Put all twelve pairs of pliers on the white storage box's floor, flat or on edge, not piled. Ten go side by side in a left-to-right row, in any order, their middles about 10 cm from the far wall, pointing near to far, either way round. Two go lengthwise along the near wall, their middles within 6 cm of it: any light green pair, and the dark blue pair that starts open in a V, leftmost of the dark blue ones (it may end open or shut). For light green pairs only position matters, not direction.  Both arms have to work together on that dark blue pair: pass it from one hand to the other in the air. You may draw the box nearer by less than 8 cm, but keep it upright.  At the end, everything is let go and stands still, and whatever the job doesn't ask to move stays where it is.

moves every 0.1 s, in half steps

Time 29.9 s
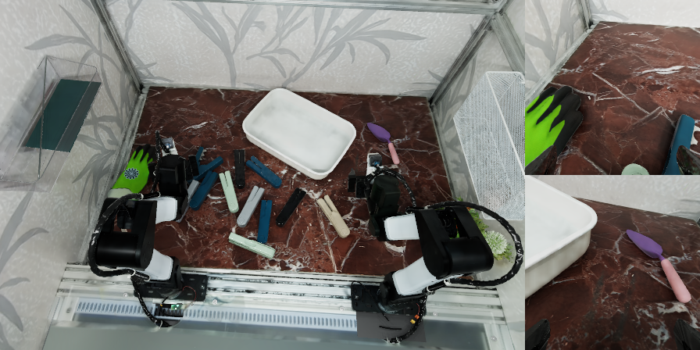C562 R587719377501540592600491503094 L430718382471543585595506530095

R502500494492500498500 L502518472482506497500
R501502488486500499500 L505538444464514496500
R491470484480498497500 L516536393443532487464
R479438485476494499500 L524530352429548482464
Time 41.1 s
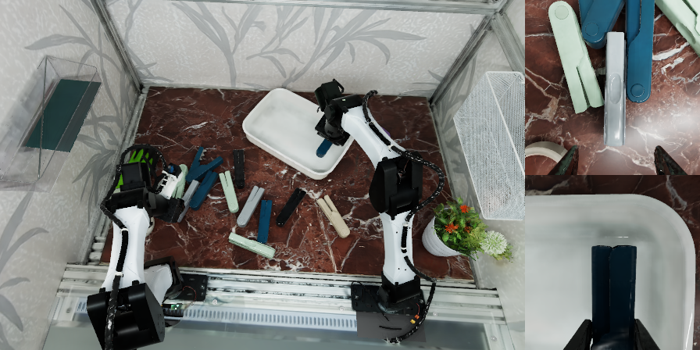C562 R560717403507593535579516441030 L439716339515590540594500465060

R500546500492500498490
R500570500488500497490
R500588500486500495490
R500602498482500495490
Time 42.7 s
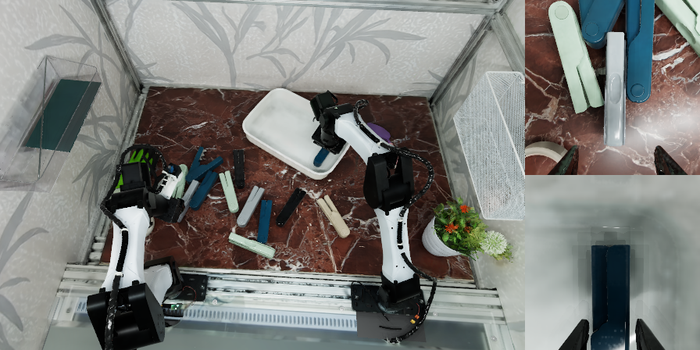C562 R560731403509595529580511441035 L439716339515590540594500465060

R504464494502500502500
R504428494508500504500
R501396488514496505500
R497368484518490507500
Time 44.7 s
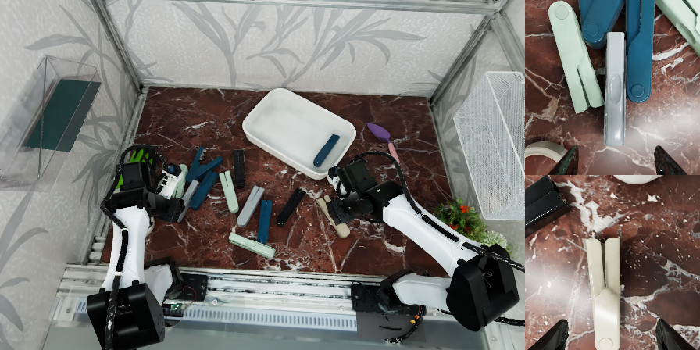C562 R559719340483595526592506540066 L439716339515590540594500465060

R486490499502494508500
R488492499502496508500
R492494498502498506500
R494496498
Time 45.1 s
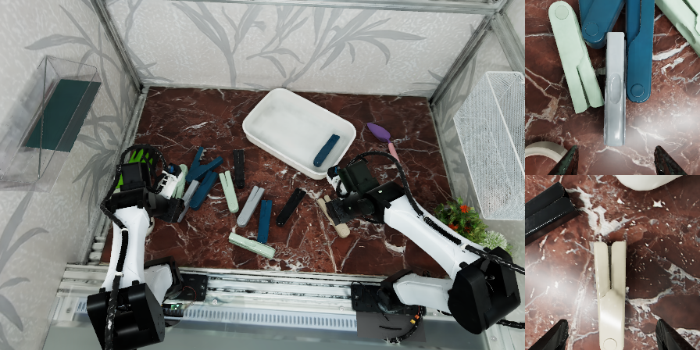C562 R557718340479594527591508541066 L439716339515590540594500465060

hold
hold
hold
hold
R498508508502500500500
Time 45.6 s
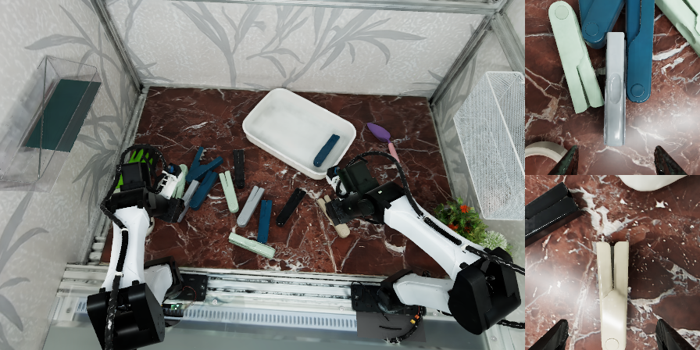C562 R557718339478594527590509542066 L439716339515590540594500465060

R495516514504500502500
R493546516506500502500
R495572514
R498584506
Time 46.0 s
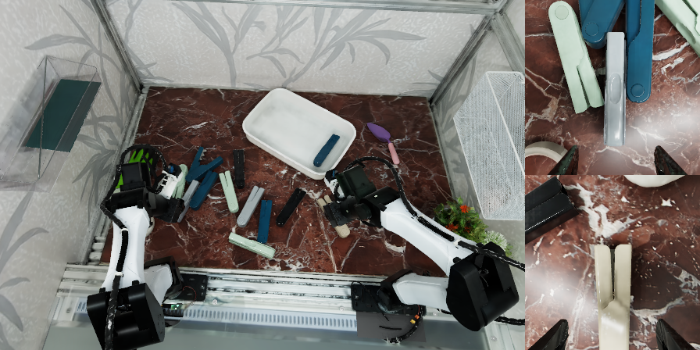C562 R557725340478594527590509542066 L439716339515590540594500465060

R498578506500500500500
R496552508
R497536510502500500500
R498520508502500500477
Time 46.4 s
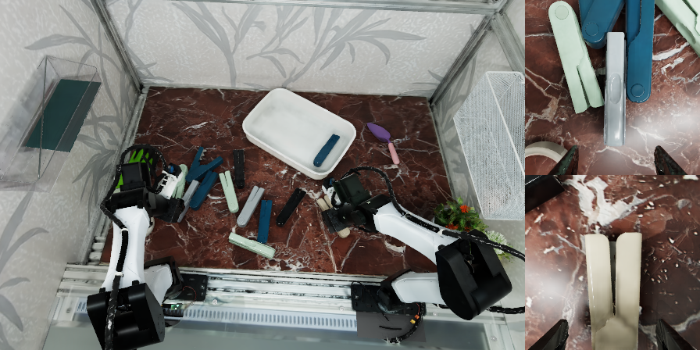C562 R557733339478594527590509542066 L439716339515590540594500465060

R500512506500500498477
R502510500498500498487
R504510498
R504510498498500498474
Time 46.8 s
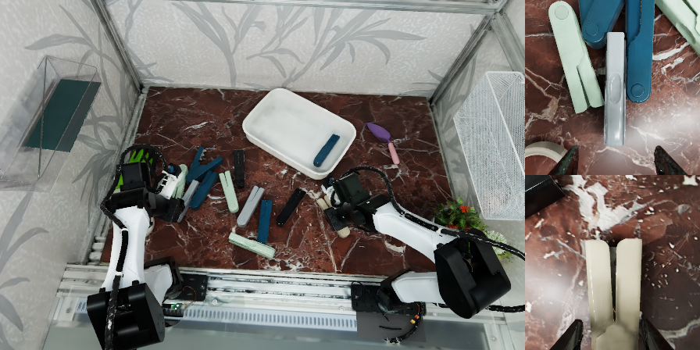C562 R557734340478594528590509542038 L439716339515590540594500465060

R504510498498500498474
R504510498498500498486
R504510498496500498489
R504510498498500498489
R504510498498500498489
R504510498
R504510498
R504510498
R504510498
R504510498
R504510498
R504510498
R504510498
R509494487492500494490
R515478479488500493490
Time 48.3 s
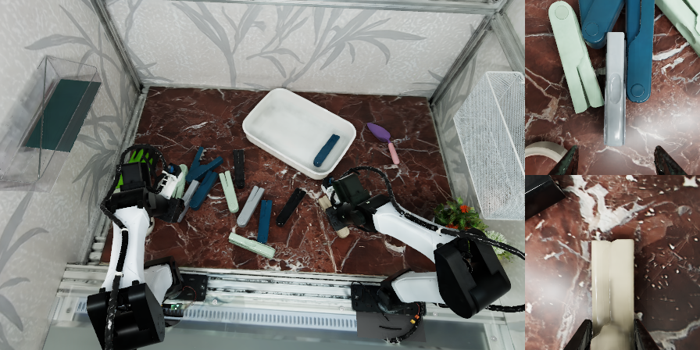C562 R557734340478594527590509542030 L439716339515590540594500465060

R515432477488500493490
R513388481492500494490
R503360516500510500490
R496358544504520504490
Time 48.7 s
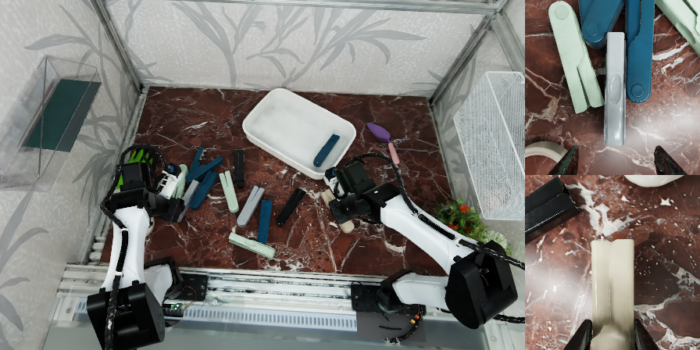C562 R556718341478594527591509541030 L439716339515590540594500465060

R495390590500544504490
R495422624496566502490
R498458656494584502490
R501476668498596502490
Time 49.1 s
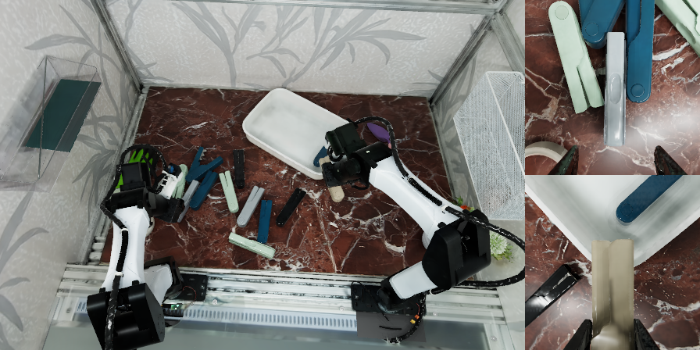C562 R551707364483594531598512516030 L439716339515590540594500465060

R507488672502602502490
R509496672504604502490
R511516666506602502490
R512534658506598502490
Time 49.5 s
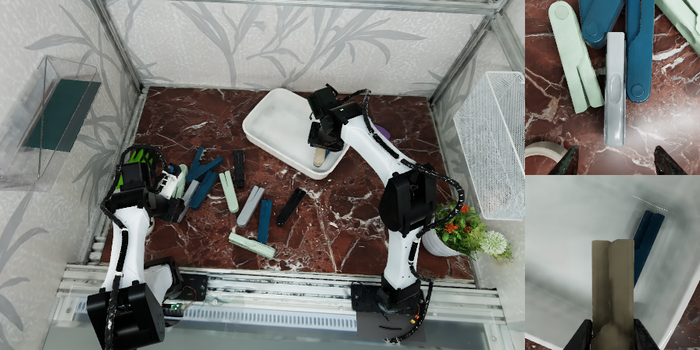C562 R548708391495593537596515476030 L439716339515590540594500465060

R516542617506580500490
R520544581506564498490
R528524531502542496490
R529502510502528496490
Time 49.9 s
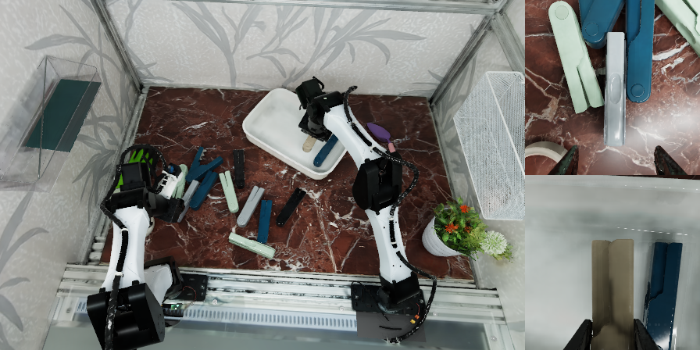C562 R547718408505592538583517448030 L439716339515590540594500465060

R526488503504518496490
R524484505506514496490
R522484505506512494490
R522484505504510494490
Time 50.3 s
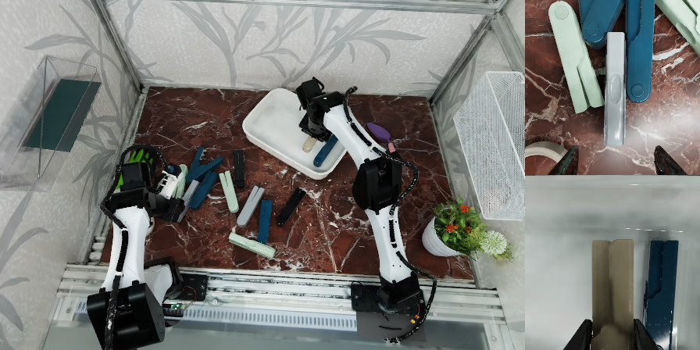C562 R548719408506592538582517445030 L439716339515590540594500465060

R522484505504508494490
R520484505504508494490
R518486505504506496490
R514486503504506498490
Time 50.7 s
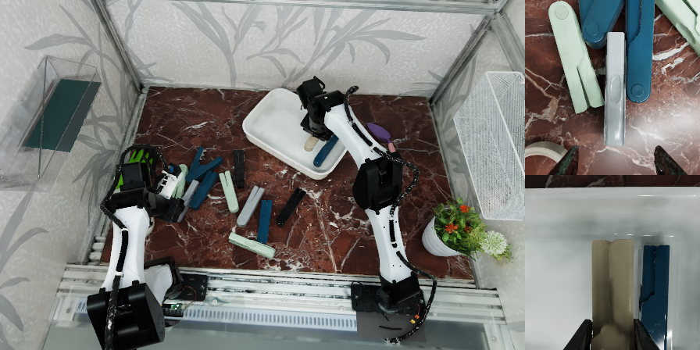C562 R550718409509592539580516443030 L439716339515590541594500465060

R508492502
R502492500
R500494498
R498494500
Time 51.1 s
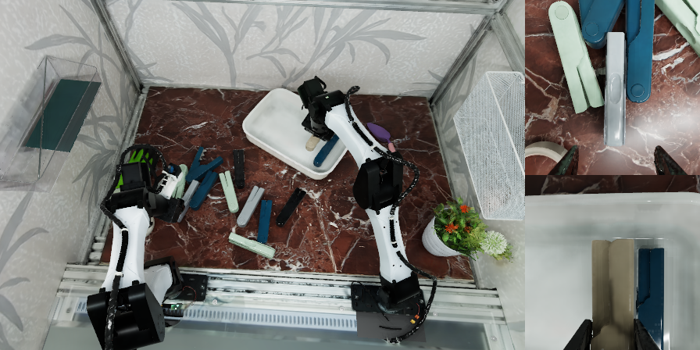C562 R551717409511591539580516442030 L439716339515590541594500465060

R498494500
R498494500
R498494500
R498494500
R498494500
R498494500
R498494500
R498494500
R498494500
R498494500
R498496500
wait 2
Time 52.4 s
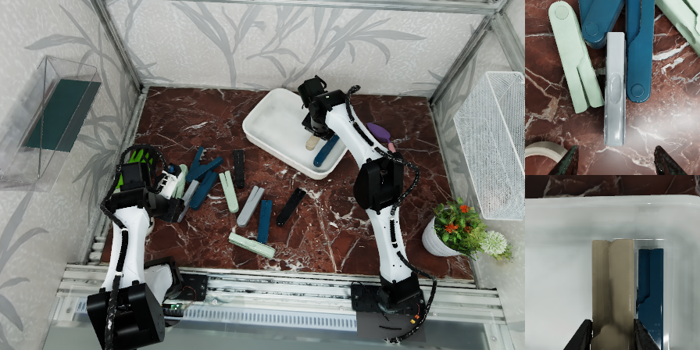C562 R551717409510591540580516442030 L439716339515590541594500465060

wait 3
R498512502496498498490
R496524504
R494550508492500496490
R496584508486500495490
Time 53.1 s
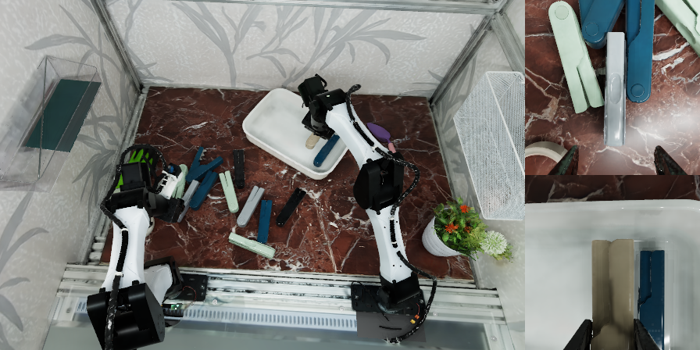C562 R551716410510591541579518442030 L439716339515590541594500465060

R496604506484500493490
R500620498479500491490
R502602494481500491490
R502582498486500493490
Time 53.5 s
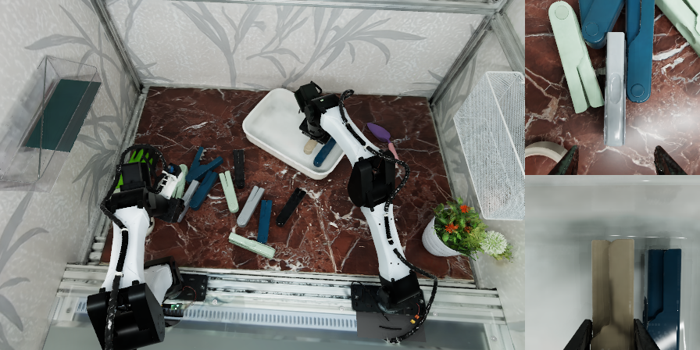C562 R551726410512593535580512441030 L439716339515590541594500465060

R500558502492500496490
R502544504
R512538495
R521538487
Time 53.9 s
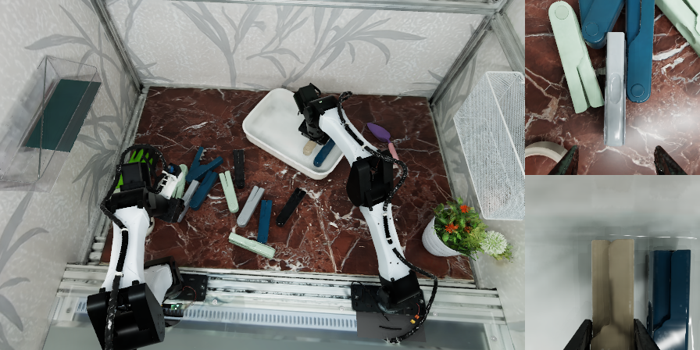C562 R550728411512593535580512441030 L439716339515590541594500465060

R529538478494500496490
R529514482
R500500500500500500490
R500500500
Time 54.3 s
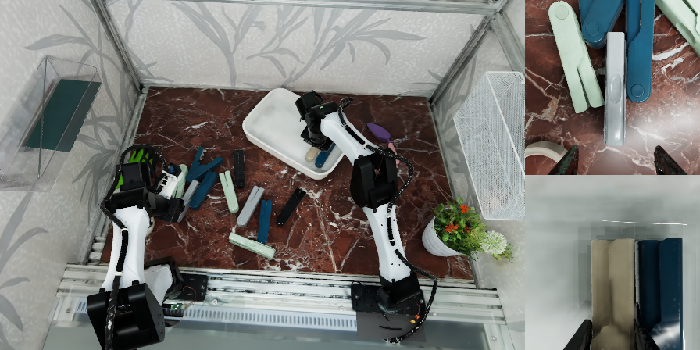C562 R553732408514594533580509440030 L439716339515590541594500465060

R494500506
R500516500
R503532490492500496490
R503534490492500496490
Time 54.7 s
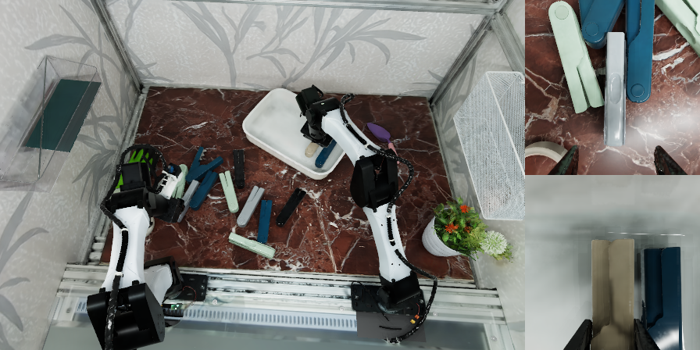C562 R552728409513593535580512441030 L439716339515590541594500465060

R504534492492500496490
R504534492492500496490
R502538492490500497490
R502544492490498495490
R502540494490498495490
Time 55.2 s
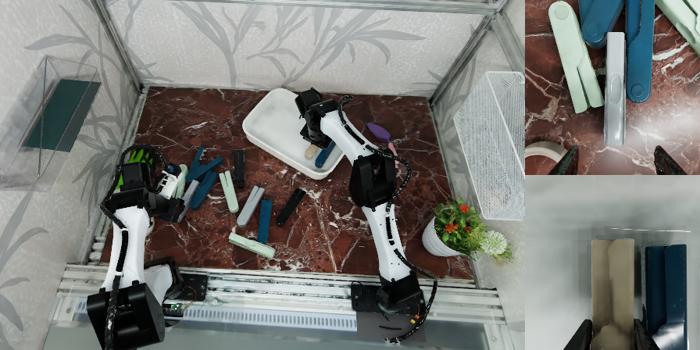C562 R552732408514594532580509440030 L439716339515590541594500465060

R500528498492498496490
R498520500492498496490
R498524498494498496490
R500528496494498496490
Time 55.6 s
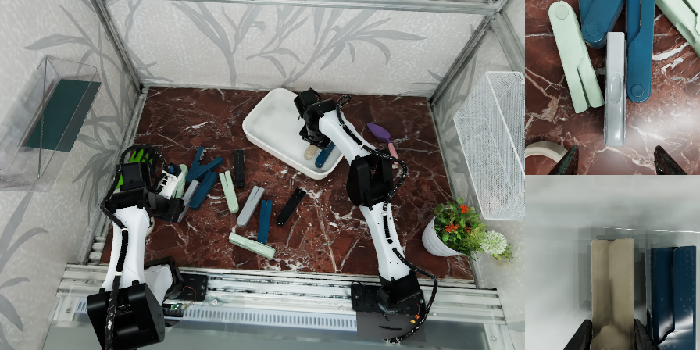C562 R552733409514594531580508440030 L439716339515590541594500465060

R504532492494498496490
R504534492492498496490
R504538492492498496490
R504540492492498496490
R504540492494498496490
R504540492494498496490
R500500500500500500490
hold
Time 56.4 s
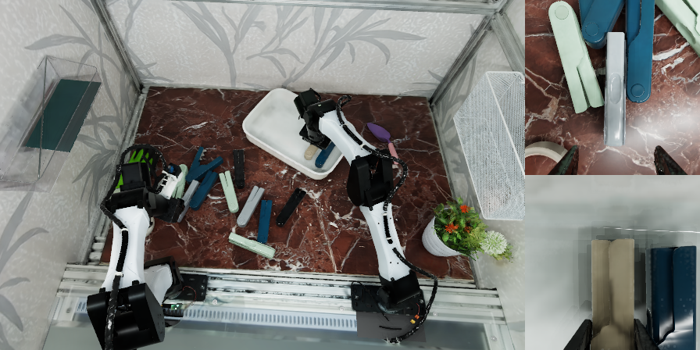C562 R552733409514594532580508440030 L439716339515590541594500465060

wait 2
R504498498
R506496496
R510494491
R511494489
R515494485
R513494485
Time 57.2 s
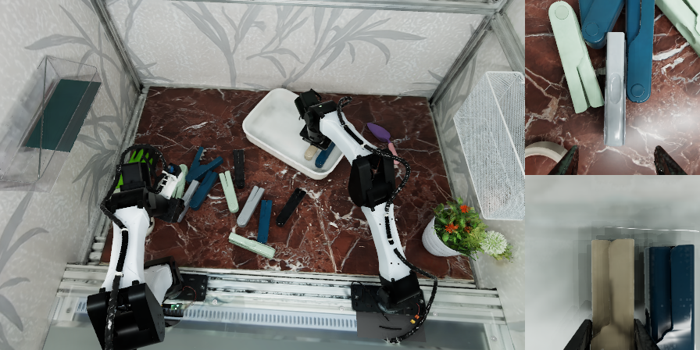C562 R552733409514594533580509441030 L439716339515590541594500465060

R515494485
R515494489
R514494491
R512494493
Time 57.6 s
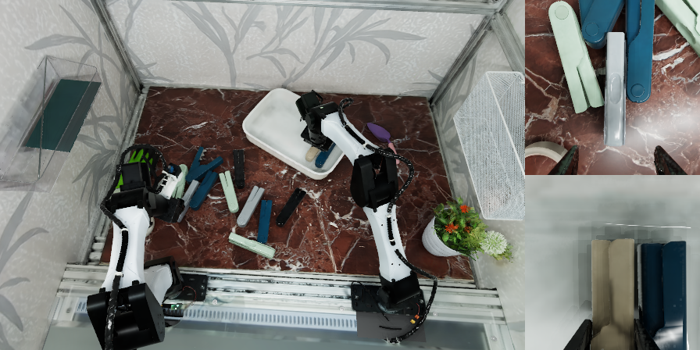C562 R553733408513594533580509441030 L439716339515590541594500465060

R510494493
R512494493
R510494493
R508494496
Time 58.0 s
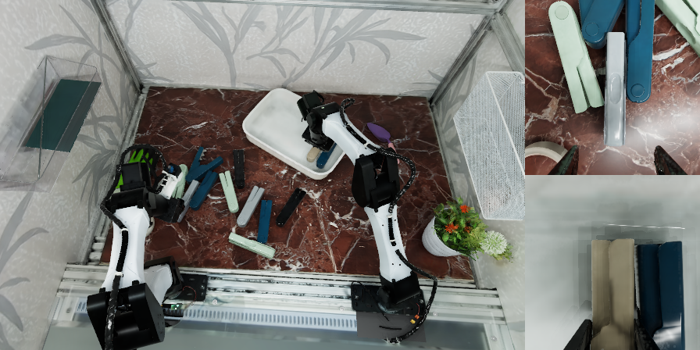C562 R554733407514594532580508441030 L439716339515590541594500465060

R502494498
R500494500
R500494500
R500494500
R500494500
R500494500
R498496500
R498494502
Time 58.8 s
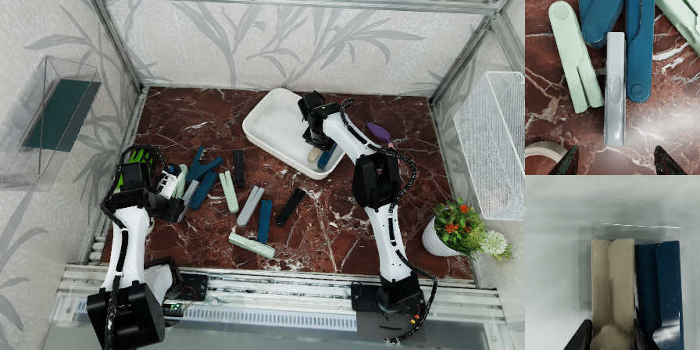C562 R555733407514594531580508441030 L439716339515590541594500465060

R498496502
R498496502
R498496502
R498496502
R498496504
R498496504
R498496504
R498496504
R498498504
R498496504
R498498502
R498498502502498502514
R498498502500498500505
hold
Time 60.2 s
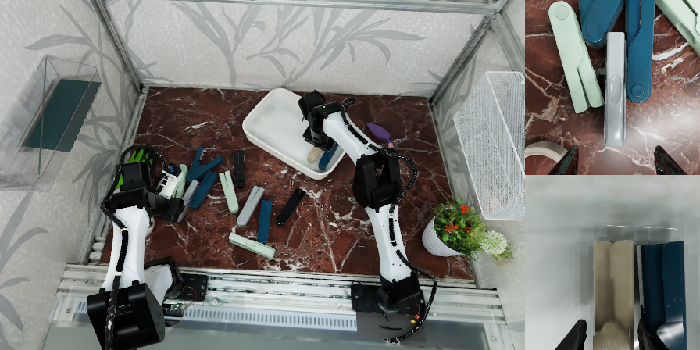C562 R555732407514594532580508441039 L439716339515590541594500465060

R500504498500500500495
R500490498
R502474496502500502500
R503436490506500504500
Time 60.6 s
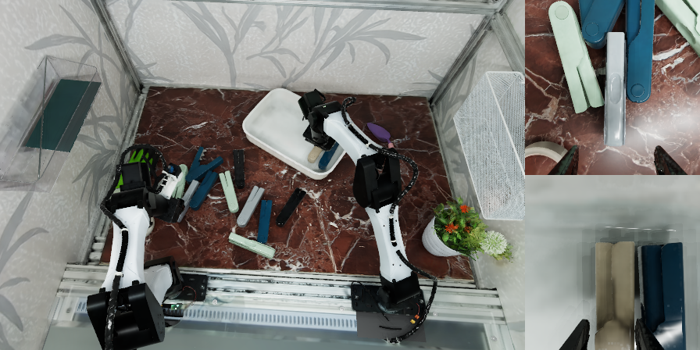C562 R554730407513593533580509441034 L439716339515590541594500465060

R503402486510500505500
R504398456503516510500
R502414426493532514500
R494448384480556529516
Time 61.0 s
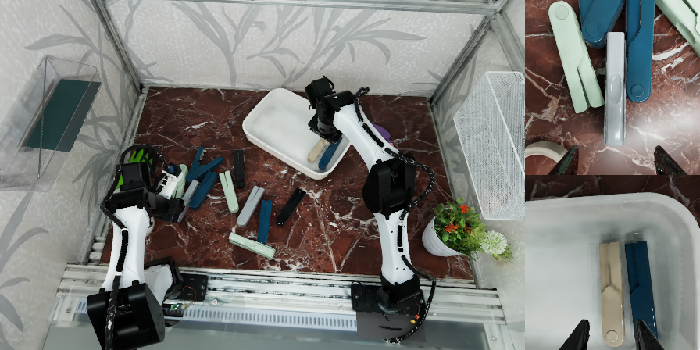C562 R556712402510592537574518436038 L439716339515590541594500465060

R486472353472576544516
R479500337471584552509
R471514339475586555500
R469524379482570545500
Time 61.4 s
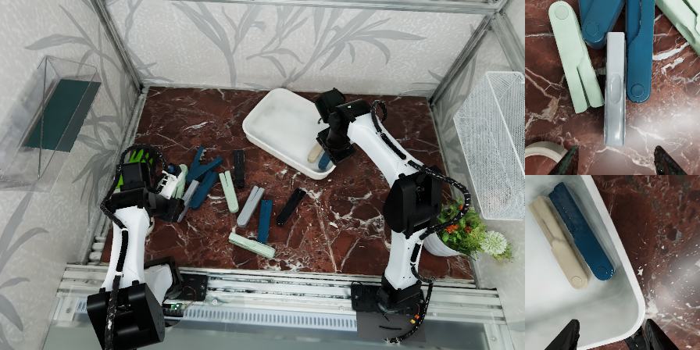C562 R557708377501597523540521411049 L439716339515590541594500465060

R472530421488554533500
R474528467493534520500
R479528483493518512500
R483522491494510506500
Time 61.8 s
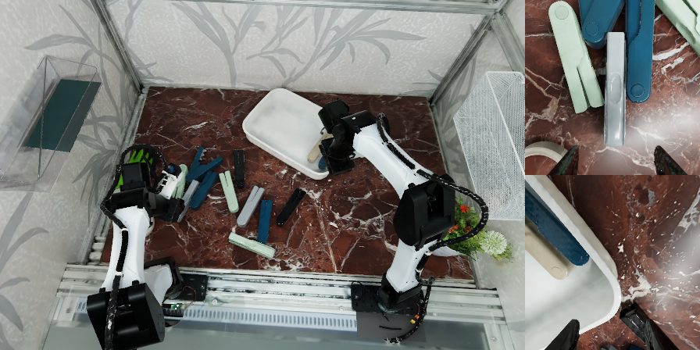C562 R555710371494597522522522405049 L439716339515590541594500465060

R488518493496504502500
R491518490
R491518488
R493516488
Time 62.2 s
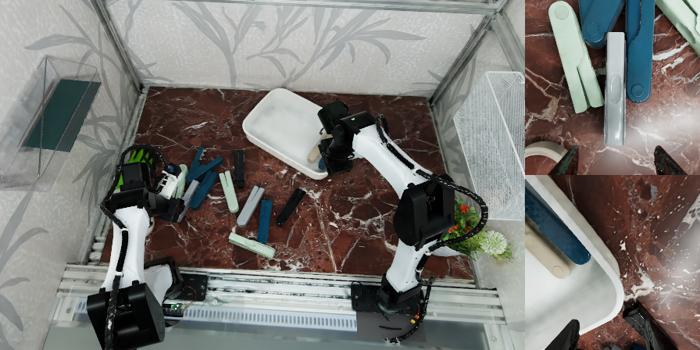C562 R554711371494597522521523405049 L439716339515590541594500465060

R494514492
R496510496
R500508498
R500508498
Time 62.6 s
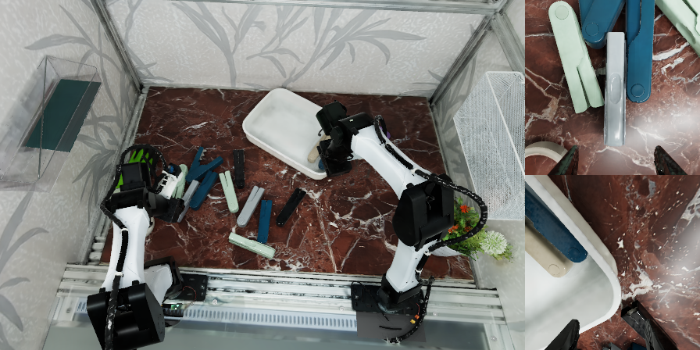C562 R553711370494598521520522405049 L439716339515590541594500465060

R500508498
R500506500
R500504500
R500504500
R500504500
R500504500
R500504500
R500504500
R500504500
hold
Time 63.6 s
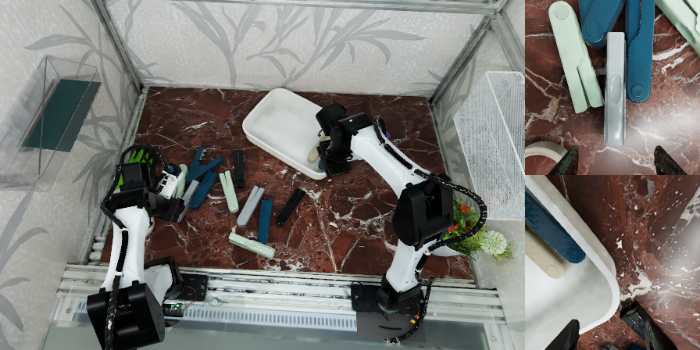C562 R553712370494598521520521404049 L439716339515590541594500465060

hold
hold
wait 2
R495518510502500502500
R491536519504500504500
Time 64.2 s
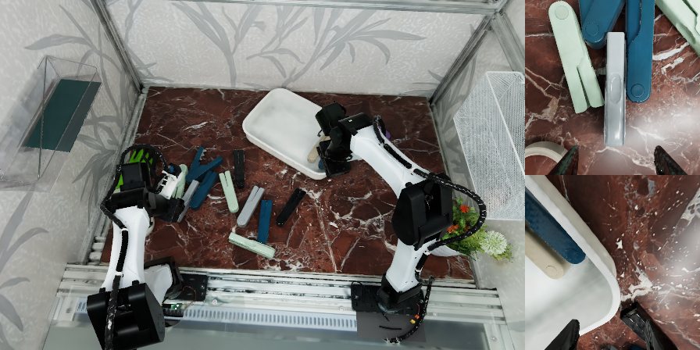C562 R553713370494598521520522405049 L439716339515590541594500465060

R491564519502502502500
R495584514
R498568504
R500544498502500502500
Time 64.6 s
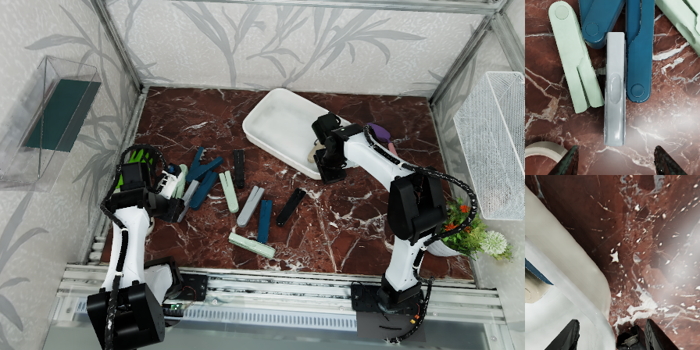C562 R553725370495598518521519404049 L439716339515590541594500465060

R505514484
R510498469506500504500
R517492451
R519476447508502504500
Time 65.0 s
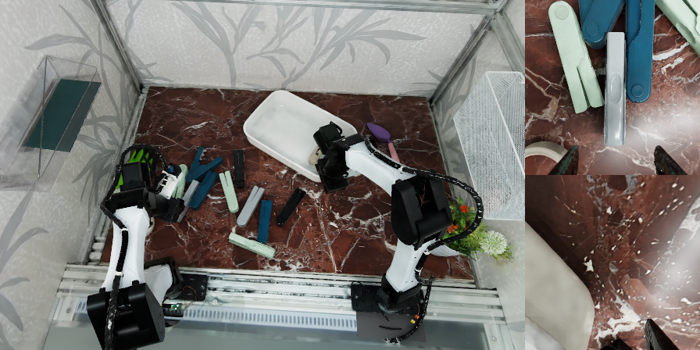C562 R555729363495598517521518404049 L439716339515590541594500465060

R523474443506502504500
R523478445506502504500
R525482447
R523486449
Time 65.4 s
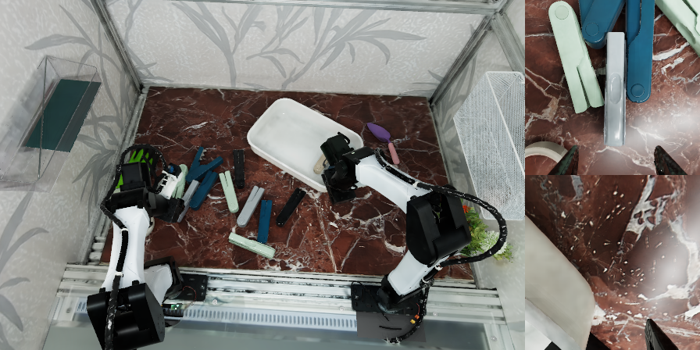C562 R559728354494598518521519404050 L439716339515590541594500465060

R518486459
R514488469
R509488481
R505490488502502500500
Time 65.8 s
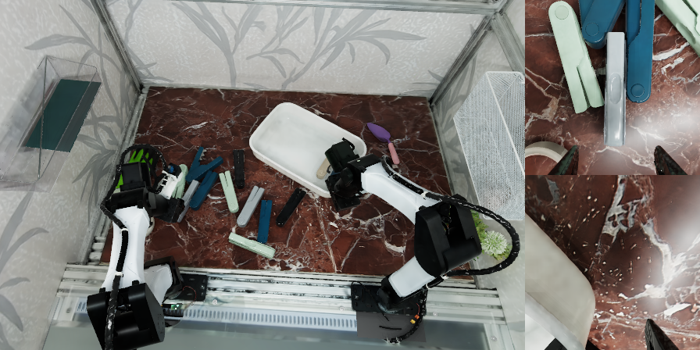C562 R561727350494598519521520404050 L439716339515590541594500465059

R504488494500502498500
R504488496498502498500
R504460502496500496500
R504432506494500496500
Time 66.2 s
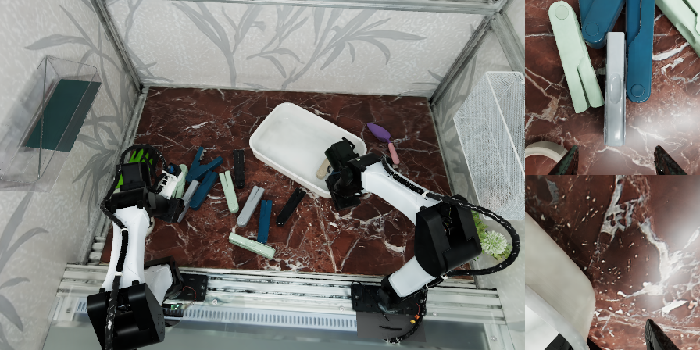C562 R561725351494598518520519404050 L439716339515590541594500465059

R496412508498496498500
R494408500498492498500
R475440477496466496500
R450464463496440496500
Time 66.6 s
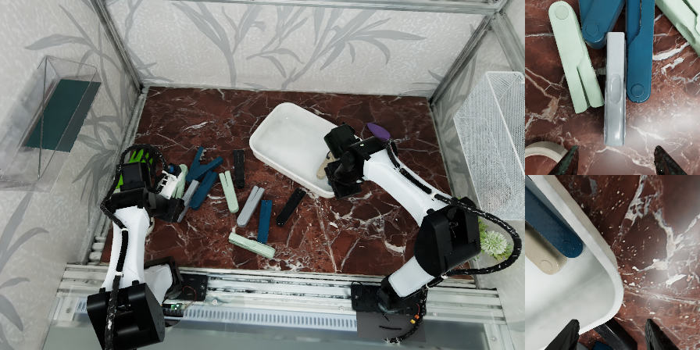C562 R557713353493598519528520406050 L439716339515590541594500465059

R425488446496410496500
R411494441496394496500
R405496443496384496500
R401498447498380496500
